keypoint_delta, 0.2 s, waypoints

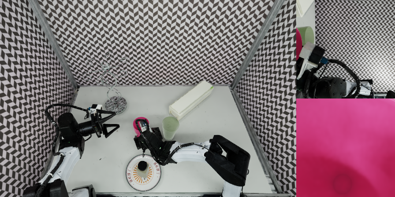R -30 798 413, -35 56 75, 90 -4 44, 93. L -153 611 379, 95 1 32, 0 -100 3, 94. Camera 888, -1 77 64, 100 1 0

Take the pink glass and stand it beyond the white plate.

R505460486479467504484481513 L500500500
